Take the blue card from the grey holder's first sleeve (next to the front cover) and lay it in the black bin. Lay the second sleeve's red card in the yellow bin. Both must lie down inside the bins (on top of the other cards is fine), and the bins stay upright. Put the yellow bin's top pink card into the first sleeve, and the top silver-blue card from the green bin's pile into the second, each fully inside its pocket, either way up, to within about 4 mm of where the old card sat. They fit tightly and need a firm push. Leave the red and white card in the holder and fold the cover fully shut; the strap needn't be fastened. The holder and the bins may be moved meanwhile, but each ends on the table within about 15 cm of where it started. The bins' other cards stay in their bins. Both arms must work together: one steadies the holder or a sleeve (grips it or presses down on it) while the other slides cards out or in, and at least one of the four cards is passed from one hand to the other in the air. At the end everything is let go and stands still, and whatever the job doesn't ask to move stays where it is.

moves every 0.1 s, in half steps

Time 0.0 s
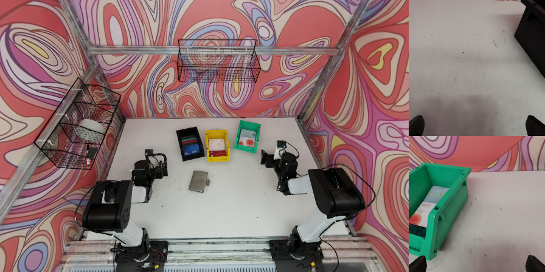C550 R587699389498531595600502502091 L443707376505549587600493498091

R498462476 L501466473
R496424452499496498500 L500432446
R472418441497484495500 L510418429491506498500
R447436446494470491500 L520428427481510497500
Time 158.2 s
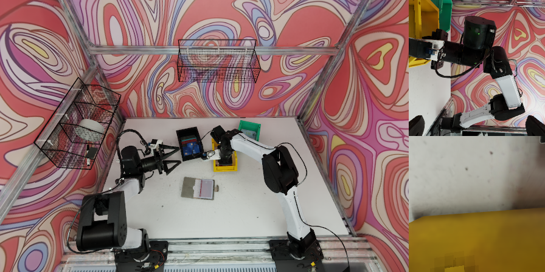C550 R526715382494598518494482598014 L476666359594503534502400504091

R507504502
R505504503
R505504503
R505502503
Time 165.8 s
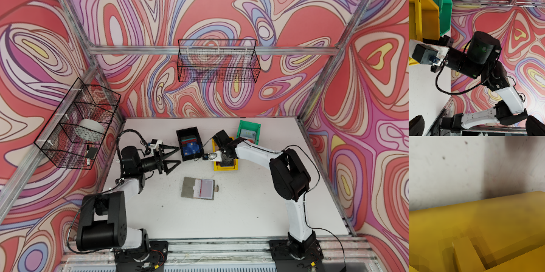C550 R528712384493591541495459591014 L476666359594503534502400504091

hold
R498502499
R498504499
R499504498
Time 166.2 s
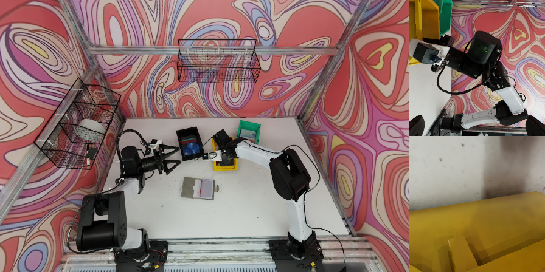C550 R527712385493591541495459591014 L476666359594503534502400504091

R501506496
R501506498
R501506496
R501506498
R502502499512500499500
R501500502525500500500
R501498504537500501500
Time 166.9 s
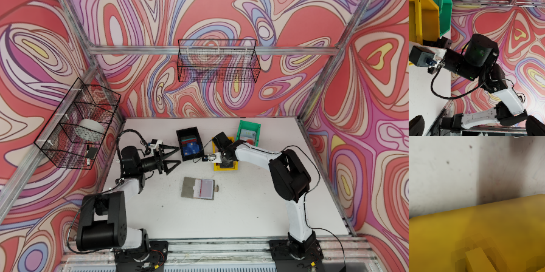C550 R527714383493590544494456589014 L476666359594503534502400504091

R501482512546500502500
R500468525555500504500
R502472524555500504500
R502480524546502502500
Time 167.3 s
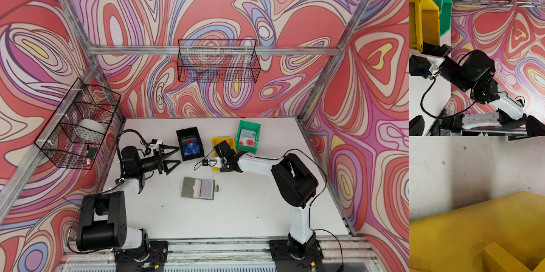C550 R527713384491578562494437578014 L476666359594503534502400504091

R502486524533502502500
R503492520521502501500
R506494515515502500500
R507494513512502499500
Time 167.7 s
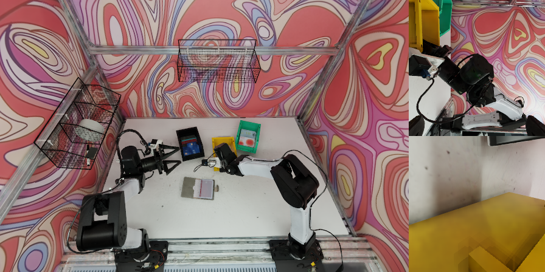C550 R526712386489572569495431572014 L476666359594503534502400504091

R508498508510502497500
R510500506507502496500
R510502506507502496500
R509500504505502497500
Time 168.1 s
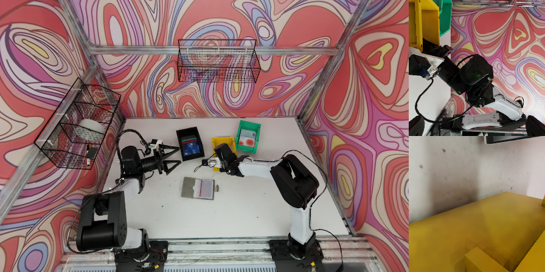C550 R527712386490570570495429570014 L476666359594503534502400504091

R507500504
R505500503
hold
hold
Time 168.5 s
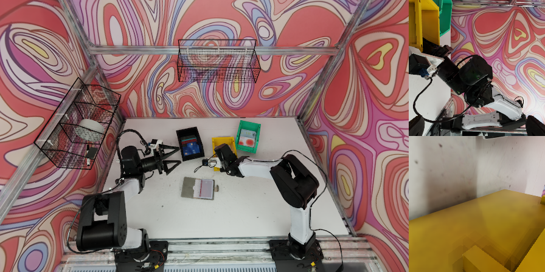C550 R527712387491569572494428569014 L476666359594503534502400504091

hold
hold
L525504516497502511500
L551508530493504522500
L568510540491506529500
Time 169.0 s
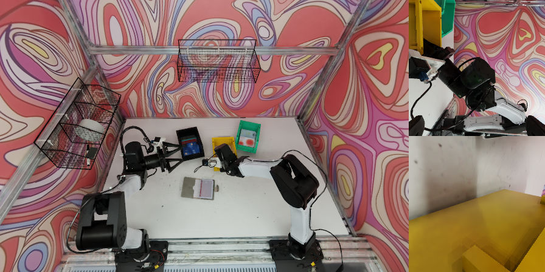C550 R527712387491569572495428569014 L481665362594508533507400504091

L573520541491506536500
L569542542483502538500
L564550541479500539500
L564546541481500540500
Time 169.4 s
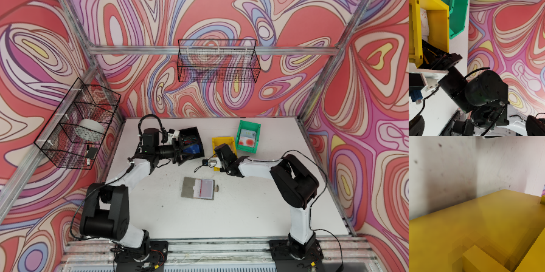C550 R527712387491569572495428569014 L492666368593523528522403506091

L564538541483502539500
L560532538485502537500
L540530525489500530500
L529530517488500526500
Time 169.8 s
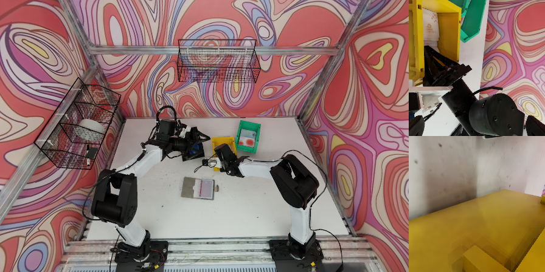C550 R527712387491569572494428569014 L503669375588541524539409512091

L526526514490500523500
L530518519493502520500
L528514513494504516500
L521512511493502514500
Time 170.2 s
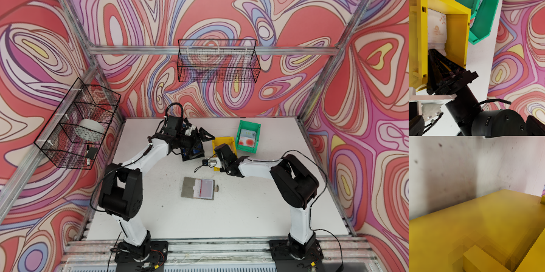C550 R527712387491569572494428569014 L508672378584550522547413515091

L517510510495502512500
L517508508497502511500
L518508506496504509500
L519506508496504509500
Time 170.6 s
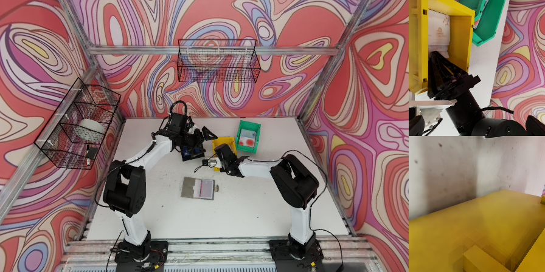C550 R527712387491569572494428569014 L510672379582554521552416516091

L518506506496504509500
L513506503498502507500
L508506500
L504504499
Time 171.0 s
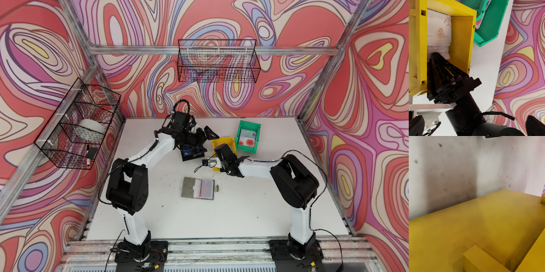C550 R527712387491569572494428569014 L511673380580556520554417516091

L504502501
L504502501
L504500501
L504500501
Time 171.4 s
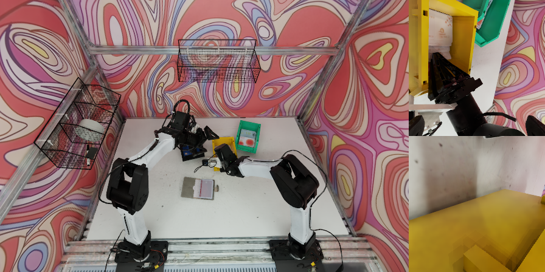C550 R527712387491569571494428569014 L511673380580557520555418517091

L504500499
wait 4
R499502502
R498506507
R498506507
R497506505
R495506503
R495506503
R495506503
R495506505
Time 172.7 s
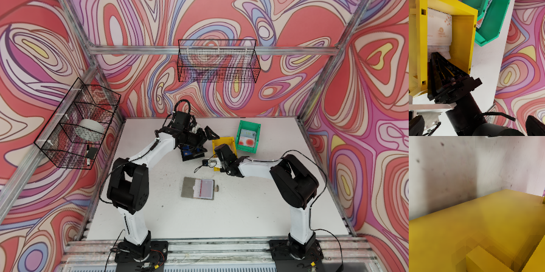C550 R527712386491570571494428569014 L512673380580557520555418516091

R495504505
R495500503
R495500503
R495500503
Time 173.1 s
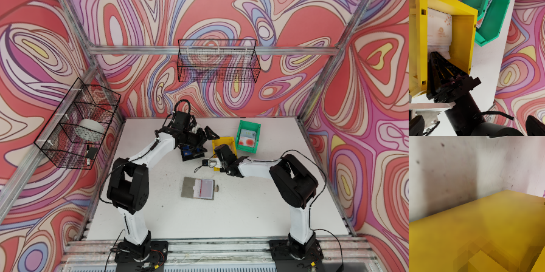C550 R527712387491570571494428569014 L512673380580557520555418516091

R497500503
hold
hold
hold
R500496500500500500495
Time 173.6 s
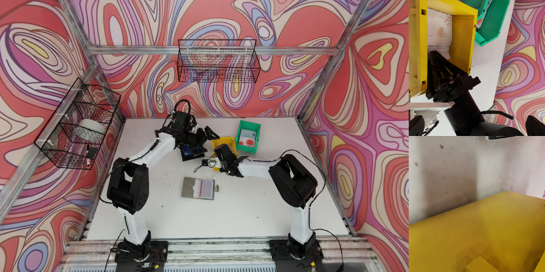C550 R527713387491570571494428569013 L512673380580557520555418516091

R500494500500500500495
R500490500500500500494
R501486502
R501486502502500501495
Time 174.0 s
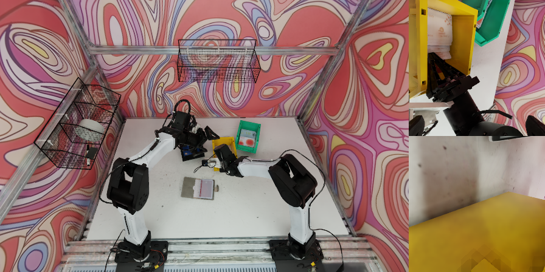C550 R526713387491570571494428569002 L512673380580557520555418516091

R500486500
R503492497
R505496495
R505496495
R503496495
R503496495
R505496495
R505496495
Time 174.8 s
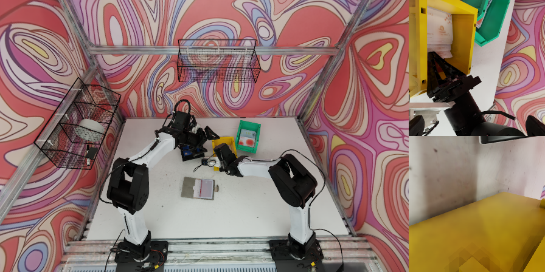C550 R526712388490569572495428569001 L512673380580557520555418516091

R505496495
R503498495
hold
hold
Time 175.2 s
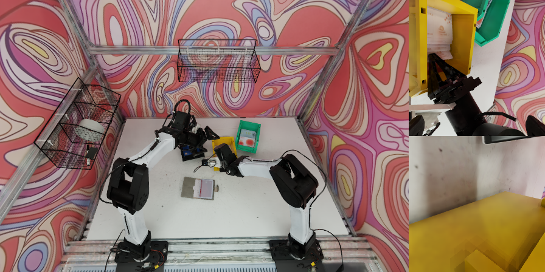C550 R526712387490570571494428569000 L512673380580557520555418516091

hold
R501494489 L483494496511512501500
R503488481 L463488491524522504500
R503484472 L449484486533532506500
R501480471504502501500 L434478486537534509500
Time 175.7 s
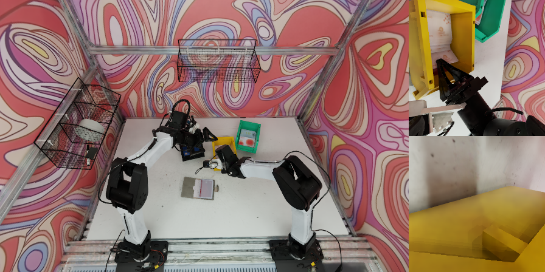C550 R528711383490571570493429570000 L508673379581557517557418503091

R497460464515504502500 L433470482541538508500
R498440459525506502500 L438466475543540507500
R498420459538508503500 L442466470541542508500
R495406466547508506500 L444468467539540508500
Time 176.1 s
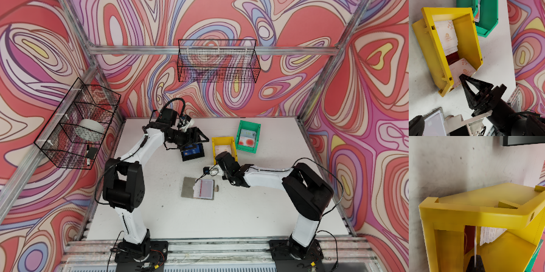C550 R528705374490565575490424565000 L498671379581557514559422478091

R496416485543508507500 L457470470533532506500
R494428493538496513500 L455474468532534504500
R489436499537482515500 L448474466533536506500
R484446496533468516500 L446470467536538505500
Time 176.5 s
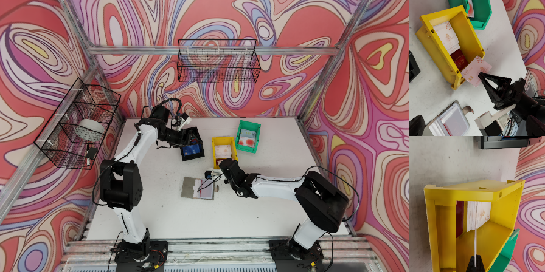C550 R529699369485554583488416553000 L491667377581558511556430456091

R470444497530456521500 L446476467538540504500
R457444501529450523500 L461490461534542505500
R457444503527448526500 L473498460534544504500
R455446501527444526500 L483504459534544504500
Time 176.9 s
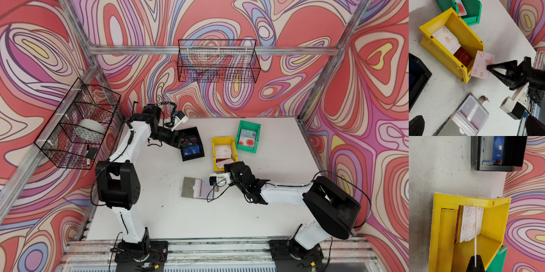C550 R528697366463547580483412544000 L485665374581558508547444432091

R456446497525442526500 L486504460533542502500
R455444495527440526500 L488504462533542502500
R454442489527440526500 L491502465533542500500
R453442487527438526500 L495504464533542500500
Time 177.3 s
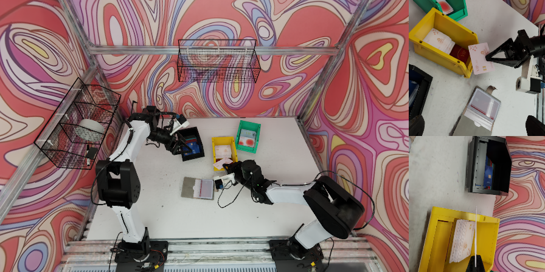C550 R525695365440538570481408534001 L484666371580559502532460414091

R457446484525438525500 L497504464532540498500
R460452481525438525500 L498506461532540498500
R461464477522438521500 L500506461532540498500
R462472475522436519500 L504510460531540498500
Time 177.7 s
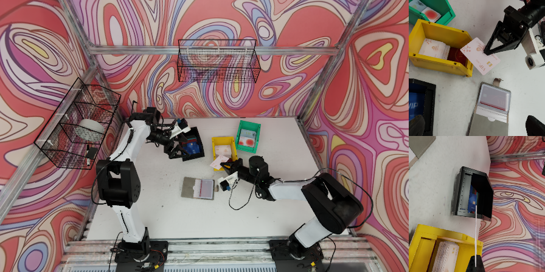C550 R522691364420527554483404523001 L484666368580560499514479403091

R464470474522436519500 L507514457529542499500
R467464478524436521500 L516522457527540499500
R466454480526438522500 L525528454523538500500
R468452479527438524500 L533536458513528501500
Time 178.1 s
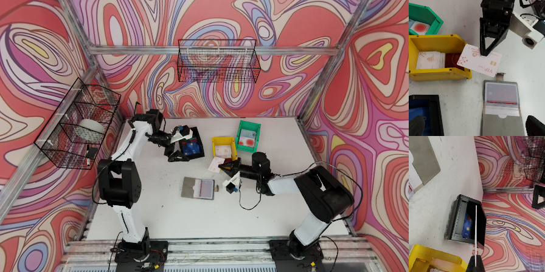C550 R519689361407519531485402514001 L486669365580560495496497400091

R472458478524438523500 L535534468504516501500
R479470483519454518500 L521524478500508500500
R487478489515470511500 L518518483
R492484494512482507500 L516514483
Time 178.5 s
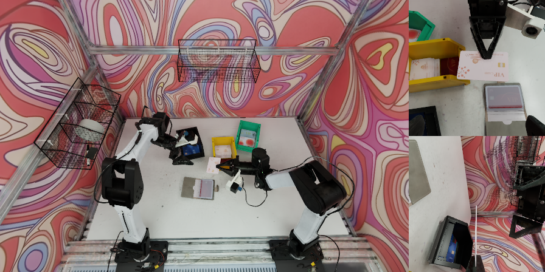C550 R516686358401511513490401506001 L491673365580560493490502401091

R494488502510490506500 L520518480492498502500
R494490510507494504500 L515512479490498503500
R495492512507496504500 L510508481490496503500
R497494511505498503500 L508508481490496503500
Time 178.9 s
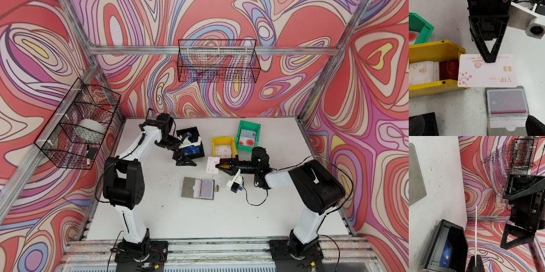C550 R516685358401508509492400503001 L494675365580560493489502401091

R500500506 L509512479490496503500
L511512479490498503500
L511510479490496503500
L505506480490496503500
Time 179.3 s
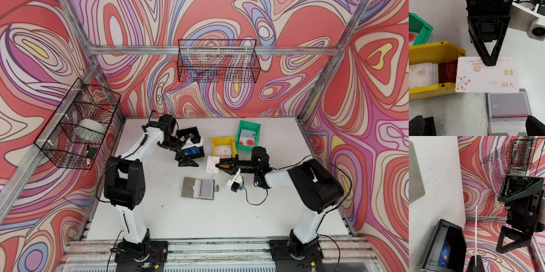C550 R516684358401508509492400502001 L496677365580559492489502401091

L501504479490496503500
L497500480491496504500
L494500479491498504500
L494500477491498504500
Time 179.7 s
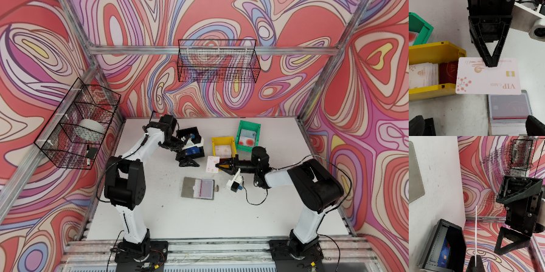C550 R516684358401508509492400501000 L497677365580559493490502401091

L494500477491498504500
L494500479491498504500
L495498483495498503500
L497498488
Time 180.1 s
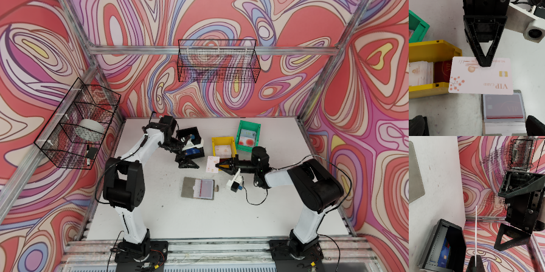C550 R516684358401508509492400501000 L496677363580560491490499400091

L498502494
hold
L499504502
hold
L510510499
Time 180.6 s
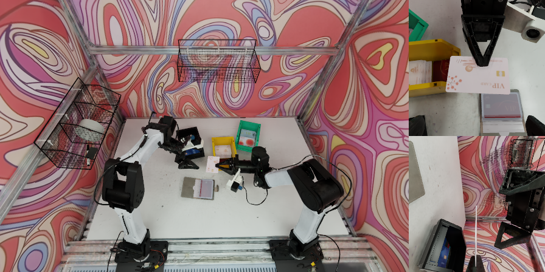C550 R516684358401508509492400501001 L496677362579561491491498400091

L518518499499502498500
L528524497
L532524502503504497500
L522516507
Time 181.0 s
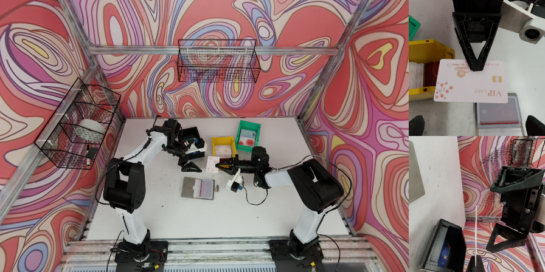C550 R516684358401508509492400501001 L500680360579560489489497401091

L520514511
L519516510
L520520507501502498500
L516516506
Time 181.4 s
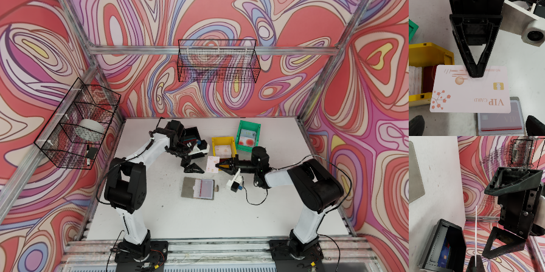C550 R516684358401508509492400501001 L502681359579560489488498401091

L513514511
L513520511
L517524508
L518526506
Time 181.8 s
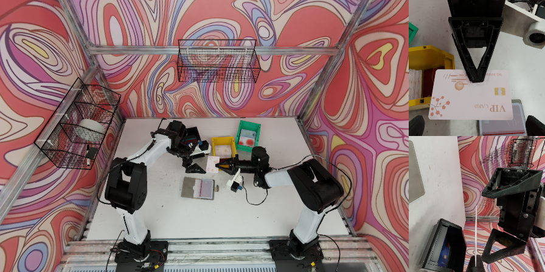C550 R516684359401508509492400501001 L504682359579560489487498401091

L515522509499500498500
L509518510
L505516511
L504516509
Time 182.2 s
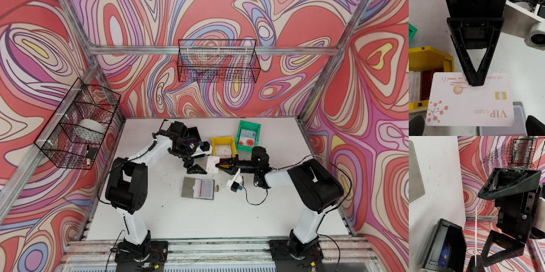C550 R516685359401508509492400502001 L505683359580559489487499401091

L504514509
L504514509
L502514508
L502512506
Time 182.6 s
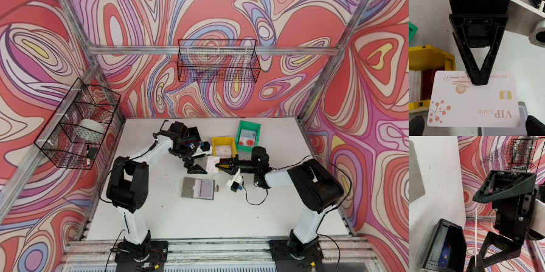C550 R516685359401508509492400502001 L505684360580559489487498401091

L501504502
hold
hold
hold
L500498500499502498495
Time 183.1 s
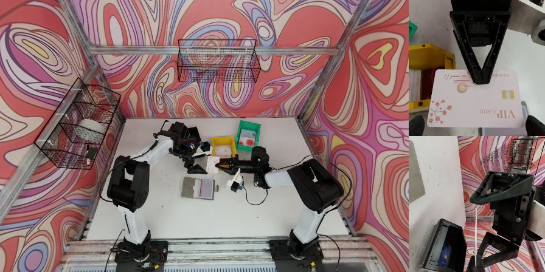C550 R516685359401508509492400502001 L506685360580560489487498401090

L500498500499502498495
L500498500499502498490
L502496499499502498490
L502496499499502498490
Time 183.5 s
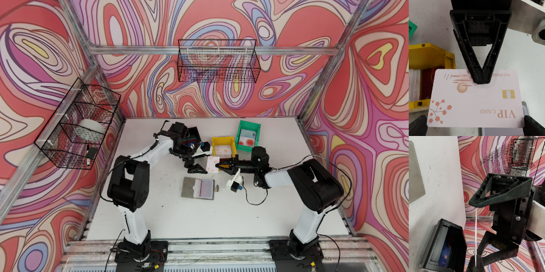C550 R516685358401508509492400502000 L506685360580560489487498401085

L501496498499502498495
L502496499499502498495
L502494499501502498495
L501494498501502498505
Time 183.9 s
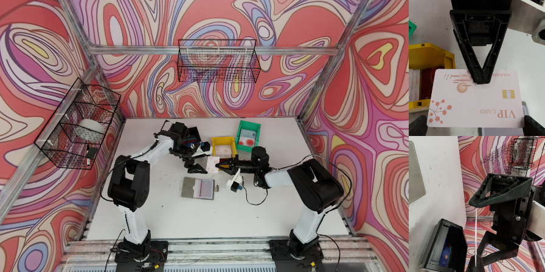C550 R516685358401508509492400502000 L506685360580559488487498401085

L501494498
L501494498
L501494498
L501496498
L501494498
L502494499
L502496499
L500496500
L500496500
L501496498
L501496498
L501496498
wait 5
R500500500500500500520
R500500500500500500520
